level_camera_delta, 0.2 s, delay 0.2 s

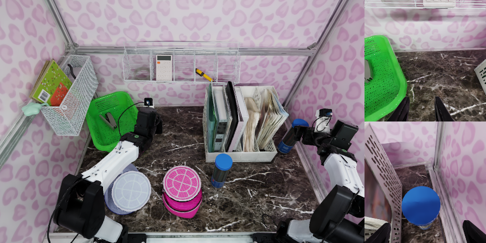R 524 662 503, 11 50 86, 99 2 -14, 91. L -136 657 562, 0 49 87, 100 1 0, 34. Camera 885, -1 77 64, 100 1 0

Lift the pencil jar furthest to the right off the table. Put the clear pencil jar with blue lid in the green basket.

R504502498498501500500 L616500418495548503501
